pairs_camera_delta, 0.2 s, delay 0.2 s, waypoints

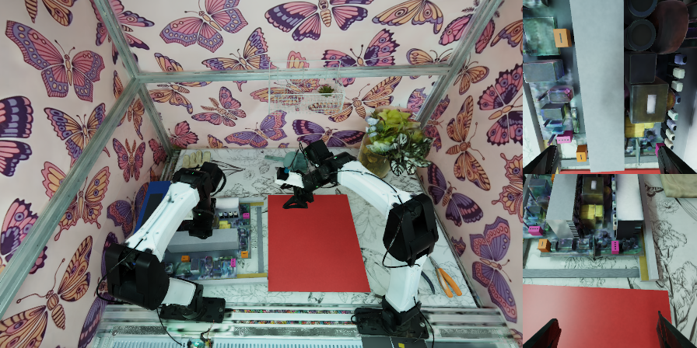R 82 77 851, -71 47 53, -4 -77 64, 79. L -184 167 809, -10 61 79, -2 -79 61, 78. Camera 885, -4 -63 -77

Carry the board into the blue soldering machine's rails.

R: position x=+0 y=+0 z=+0 rotation rx=+0.2 ry=+0.1 rz=+0.0 grip=+1 | L: position x=+0 y=+4 z=-1 rotation rx=-1.3 ry=-0.1 rz=-0.8 grip=-1
